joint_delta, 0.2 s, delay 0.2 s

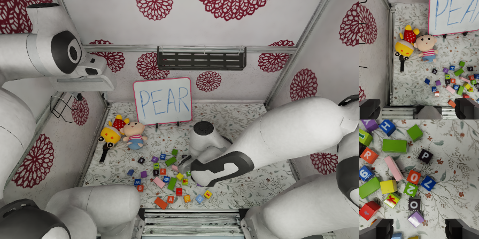R joints 27 -8 26 -163 8 156 55, 226 -23 138, 1 0 -100, 59 -81 0, 53. L joints 4 -40 5 -136 3 96 52, 332 374 466, -1 0 -100, 1 -100 0, 78. Camera -125 62 888, 64 -1 -77, 0 -100 0

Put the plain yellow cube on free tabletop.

R506639519563339555624501 L500500500500500500500501
